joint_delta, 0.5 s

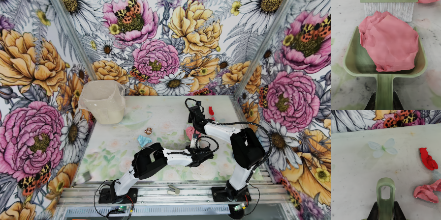R joints 27 104 65 -3 30 23, 462 -163 114, 80 -15 -58, -17 -99 2, 18. L joints -70 127 85 -19 -42 -50, 268 -127 31, 75 -12 -65, -16 -99 -1, 19. Camera -125 56 884, 64 -1 -77, -1 -100 0

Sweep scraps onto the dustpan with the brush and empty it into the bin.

R385529642437412420482 L483418418582424565481
